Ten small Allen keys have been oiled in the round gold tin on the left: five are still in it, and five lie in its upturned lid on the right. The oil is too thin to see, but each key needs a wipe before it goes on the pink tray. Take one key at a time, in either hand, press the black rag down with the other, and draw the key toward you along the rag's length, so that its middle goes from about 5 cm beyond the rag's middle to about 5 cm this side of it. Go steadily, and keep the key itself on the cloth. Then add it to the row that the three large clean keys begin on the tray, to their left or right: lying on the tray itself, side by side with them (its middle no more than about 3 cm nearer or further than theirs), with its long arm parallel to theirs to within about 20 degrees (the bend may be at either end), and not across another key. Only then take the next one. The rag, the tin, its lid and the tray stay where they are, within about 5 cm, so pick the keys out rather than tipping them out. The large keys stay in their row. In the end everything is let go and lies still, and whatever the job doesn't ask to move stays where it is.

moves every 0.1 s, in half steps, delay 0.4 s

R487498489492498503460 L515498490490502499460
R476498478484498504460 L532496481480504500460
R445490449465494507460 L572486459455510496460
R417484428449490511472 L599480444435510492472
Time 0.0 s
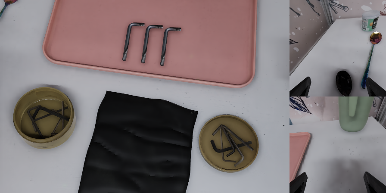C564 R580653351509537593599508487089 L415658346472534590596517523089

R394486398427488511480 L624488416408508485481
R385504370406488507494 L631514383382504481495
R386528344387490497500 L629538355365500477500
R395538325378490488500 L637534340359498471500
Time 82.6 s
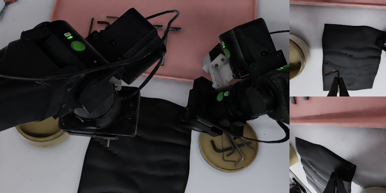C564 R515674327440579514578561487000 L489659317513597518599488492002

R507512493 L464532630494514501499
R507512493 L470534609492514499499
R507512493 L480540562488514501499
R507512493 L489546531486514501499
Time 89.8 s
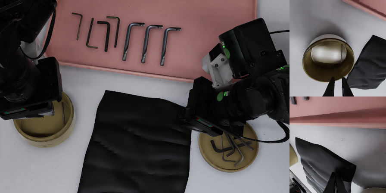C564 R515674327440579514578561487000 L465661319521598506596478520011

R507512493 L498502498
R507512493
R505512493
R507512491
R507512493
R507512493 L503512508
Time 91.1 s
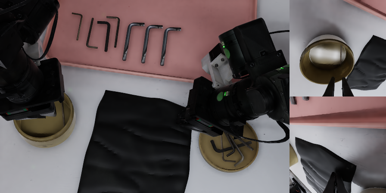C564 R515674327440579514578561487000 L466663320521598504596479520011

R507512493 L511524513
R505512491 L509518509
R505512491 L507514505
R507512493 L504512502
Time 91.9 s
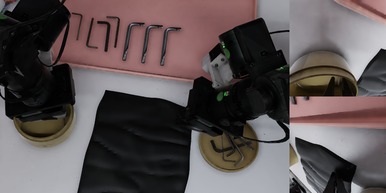C564 R515674327440579514578561487000 L468673323522597505595477520011

R507512493
R505512491
R507512491
R507512493
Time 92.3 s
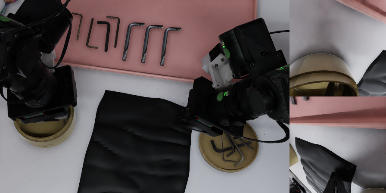C564 R515674327440579514578561487000 L469674323522597505595477520011

R507512493
R507512493
R507512491
R507512493 L500502500
R507512491 L500504500
R505512493 L502506500
R507512491 L502508500
R507512493 L502508502
R507512493 L502508502
R507512491 L502506502
R505512491 L502504502
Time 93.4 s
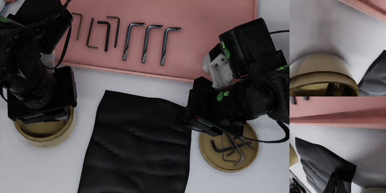C564 R515674327440579514578561487000 L469674323522597505595477520011

R507512491
R507512493
R507512493
R507512493
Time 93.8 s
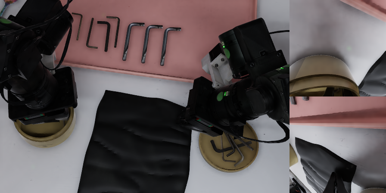C564 R515674327440579514578561487000 L469675323523597505595477520011

R505512491
R507512491
R507512493
R507512493
R507512493
R505512491
R507512491
R507512491 L502502500500500504500
R507512493 L502504500499500506500
R507512493 L502506500497500510500
R507512491 L502508500497500514500
R507512491 L498508498495500515500
R505512491 L493508495495500513500
R507512493 L491508495495498509500
R507512493 L489508493497498506500
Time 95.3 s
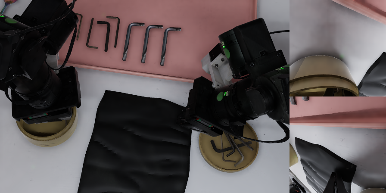C564 R515674327440579514578561487000 L470675324521598505596478520010

R507512493 L489508493497498506490
R505512491 L489508493497500506490
R505512491 L491508493496500504500
R507512491 L491506495
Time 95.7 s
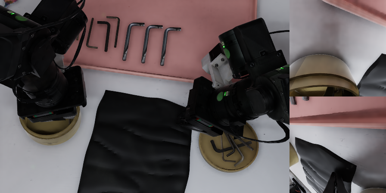C564 R515674327440579514578561487000 L471675324518598505596481520010

R507512493 L491506495
R507512493 L489502495
R507512491 L487496495
R507512491 L483490494
R507512491 L479484494
R507512491 L479484494
R507512491 L483484492
R507512491 L483484492
R507512491 L483484492
R507512491 L483484492
R507512491 L483484492
R507512491 L483484494
R507512491 L488484497
R505512491 L496486504
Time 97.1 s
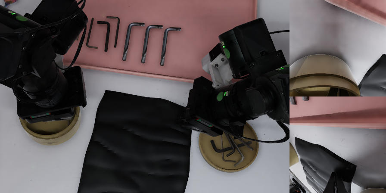C564 R515674327440579514578561487000 L471676324517598505596482520002

R507512491 L505486512508500497499
R507512491 L510488515508500495499
R507512493 L510492515508500495499
R507512491 L509494513506500495499
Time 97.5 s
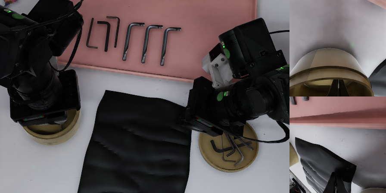C564 R515674327440579514578561487000 L468675321514599500597486521002

R507512491 L509496511506500495499
R505512491 L509496509
R505512491 L507498507
R507512491 L504500504
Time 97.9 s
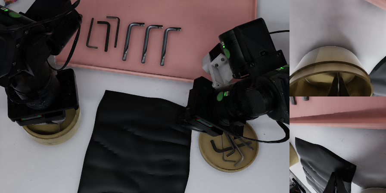C564 R515674327440579514578561487000 L467674321514599501597486520002

R507512493
R507512493
R507512491 L500486498
R507512491 L500472498
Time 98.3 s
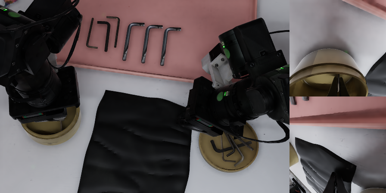C564 R515674327440579514578561487000 L468674323515599504597484520002

R505512491 L500446498
R507512491 L500426498
R507510493 L524434496492508503499
R507512493 L547452491484514506499
R505512491 L597488489471530511499
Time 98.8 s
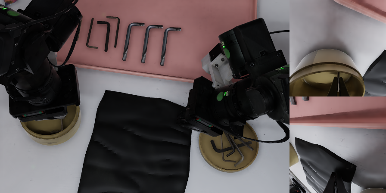C564 R515674327440579514578561487000 L469672323516599505597484520002

R505512491 L639524481459544514499
R507512491 L650556473452550519499
R507512493 L637568465452548523499
R507512493 L578554458460534522499
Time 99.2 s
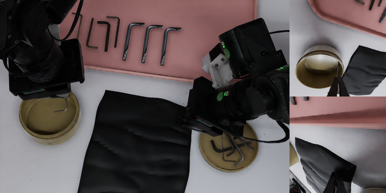C564 R515674327440579514578561487000 L474659327517598507597482517002

R507512491 L530540455468522519499
R507512491 L485522453474510519499
R505512491 L479512468481504514499
R505512491 L484518475485502511499
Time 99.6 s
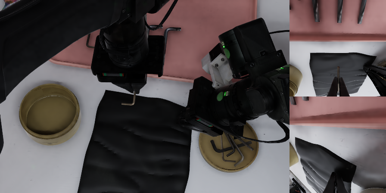C564 R515674327440579514578561487000 L502664330513599491599486494002

R507512491 L486522479487502509499
R507512493 L490524483487502507499
R507512493 L490524485489502507499
R507512491 L493522487491500507499
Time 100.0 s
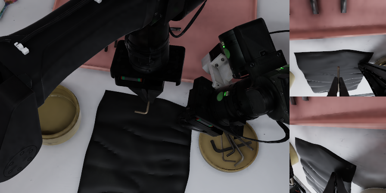C564 R515674327440579514578561487000 L504665326508598483599490488002

R505510491 L493516491492500505499
R505512491 L497506494
R507512491
R507512493
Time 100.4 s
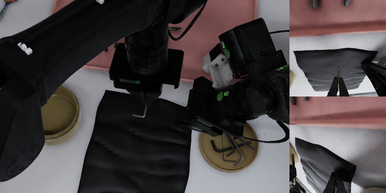C564 R515674327440579514578561487000 L503667325506598480599492487002

R507512493
R505512491
R505512491 L500504502
R505512491 L500510500
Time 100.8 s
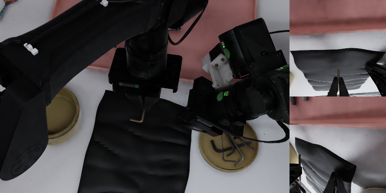C564 R515674327440579514578561487000 L503668324504597477599493488002

R507512493 L500524500
R507512493 L500536500
R507510493 L500540502
R505512491 L505536506
R505512491 L504524502
R505512491 L504518498
R507510491 L500516482
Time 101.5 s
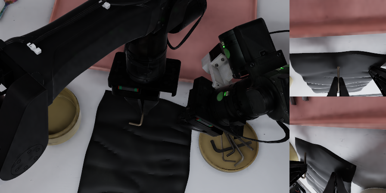C564 R515674327440579514578561487000 L502671323503597476599494488002

R507510493 L499516468
R507510493 L494514454
R507510491 L490514441
R505510491 L487512427495500507499
